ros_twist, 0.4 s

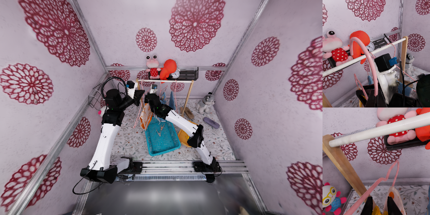R 446 144 383, 95 27 -14, 22 -93 -30, 19. L 345 170 490, 74 -67 -3, -67 -74 -10, 3. Camera -112 56 891, 63 0 -77, 0 -100 0

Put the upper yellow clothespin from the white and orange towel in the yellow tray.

right_twist: {linear: {x: -0.001, y: 0.001, z: 0.000}, angular: {x: -0.01, y: 0.01, z: 0.00}}
right_gripper: {position: 0.017}
left_twist: {linear: {x: 0.002, y: 0.002, z: -0.001}, angular: {x: 0.00, y: 0.01, z: 0.01}}
left_gripper: {position: 0.000}
